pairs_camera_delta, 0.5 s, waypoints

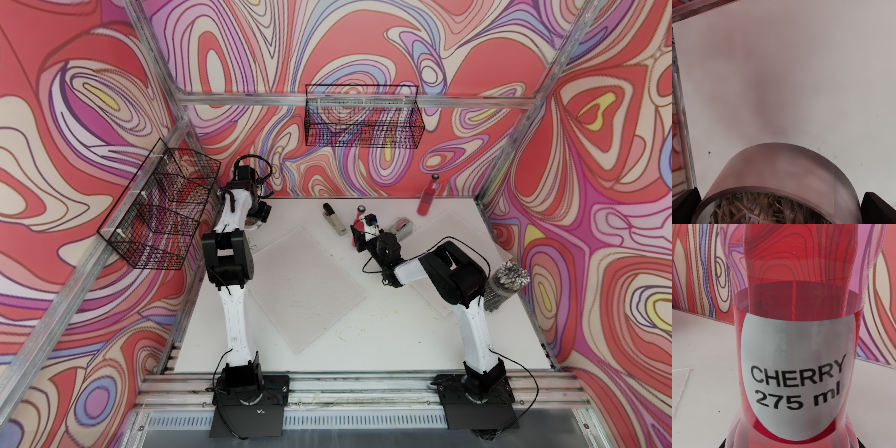R 81 6 1003, -46 -63 62, 89 -35 30, 47. L -316 -38 1035, -20 26 94, 95 30 12, 89. Camera 883, 1 -64 -77

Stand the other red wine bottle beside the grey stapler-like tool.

R: position x=+2 y=-20 z=-26 rotation rx=-2.3 ry=+1.2 rz=-1.0 grip=-7 | L: position x=-19 y=+10 z=+64 rotation rx=-2.0 ry=+2.1 rz=-1.2 grip=-6
